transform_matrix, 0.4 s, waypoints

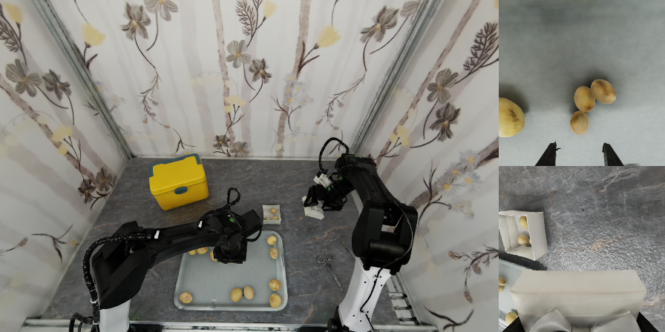R 391 -296 116, 2 43 -90, 0 -90 -43, 72. L 219 6 46, -1 -1 -100, -7 -100 1, 36. Camera -44 -50 803, 68 0 -73, 1 -100 1
right matrix: 1.000 0.002 0.015 0.391 -0.005 -0.905 0.426 -0.296 0.015 -0.426 -0.904 0.116; gripper: 0.072
left matrix: 0.998 -0.065 -0.010 0.219 -0.065 -0.998 -0.008 0.006 -0.010 0.008 -1.000 0.046; gripper: 0.036

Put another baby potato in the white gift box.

right matrix: 1.000 0.003 0.016 0.391 -0.005 -0.904 0.428 -0.296 0.016 -0.428 -0.904 0.116; gripper: 0.069
left matrix: 0.998 -0.064 -0.011 0.223 -0.064 -0.998 0.006 0.006 -0.012 -0.005 -1.000 0.020; gripper: 0.037
